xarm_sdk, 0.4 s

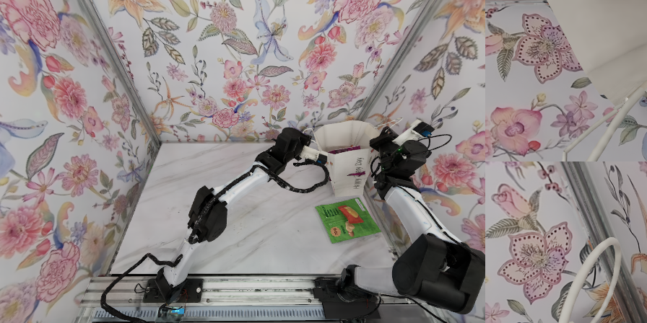R 442 -460 367, 94 -32 9, -25 -87 -42, 4. L 468 -202 306, 68 -72 -14, -9 11 -99, 4. Camera -61 59 799, 64 0 -77, 0 -100 0
right.set_servo_cartesian([442.0, -460.4, 367.1, -77.5, -64.3, -120.1])
right.set_gripper_position(32)
left.set_servo_cartesian([467.6, -201.9, 305.5, -98.1, 0.5, -136.8])
left.set_gripper_position(34)

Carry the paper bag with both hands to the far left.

right.set_servo_cartesian([441.9, -420.3, 373.1, -75.6, -63.8, -118.1])
right.set_gripper_position(2)
left.set_servo_cartesian([466.5, -149.6, 360.7, -92.8, 0.4, -133.7])
left.set_gripper_position(3)
